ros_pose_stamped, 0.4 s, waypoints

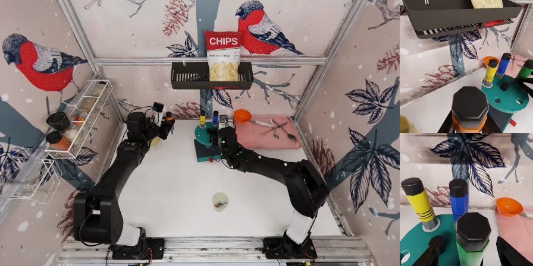R 467 -40 219, 96 11 -26, 11 -99 1, 65. L 444 189 298, 80 -54 -26, -56 -83 0, 26. Camera -131 57 885, 65 0 -76, 0 -100 0
right_pose: {position: {x: 0.4670, y: -0.0405, z: 0.2186}, orientation: {x: -0.793, y: -0.046, z: -0.607, w: 0.032}}
right_gripper: {position: 0.0652}
left_pose: {position: {x: 0.4435, y: 0.1894, z: 0.2977}, orientation: {x: 0.760, y: -0.232, z: 0.581, w: 0.176}}
left_gripper: {position: 0.0258}

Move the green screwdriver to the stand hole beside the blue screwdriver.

right_pose: {position: {x: 0.4115, y: -0.0499, z: 0.2362}, orientation: {x: -0.791, y: -0.049, z: -0.608, w: 0.031}}
right_gripper: {position: 0.0656}
left_pose: {position: {x: 0.4435, y: 0.1894, z: 0.2978}, orientation: {x: 0.759, y: -0.232, z: 0.581, w: 0.177}}
left_gripper: {position: 0.0000}
